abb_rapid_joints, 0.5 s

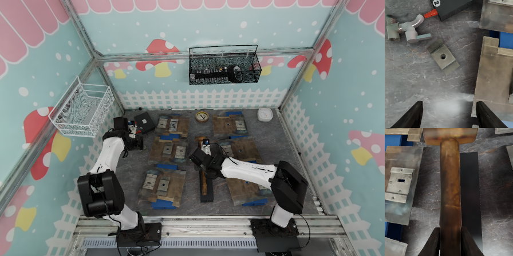R joints 55 102 70 -29 25 50, 301 2 106, 59 12 -80, 1 -99 -14, 23. L joints 8 94 74 -46 4 8, 386 352 139, 41 0 -91, 1 -100 0, 67. Camera -94 45 906, 61 0 -80, -3 -100 -2
T_ROB_R: MoveAbsJ [55.4,101.6,69.8,-29.1,24.5,50.4], vmax, fine, tool0;
T_ROB_R: g_MoveTo 22.8;
T_ROB_L: MoveAbsJ [8.0,94.0,74.4,-46.4,3.8,7.8], vmax, fine, tool0;
T_ROB_L: g_MoveTo 66.6;

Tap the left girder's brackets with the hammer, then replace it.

T_ROB_R: MoveAbsJ [55.6,100.6,68.8,-32.0,28.3,51.3], vmax, fine, tool0;
T_ROB_R: g_MoveTo 0.1;
T_ROB_L: g_MoveTo 66.9;
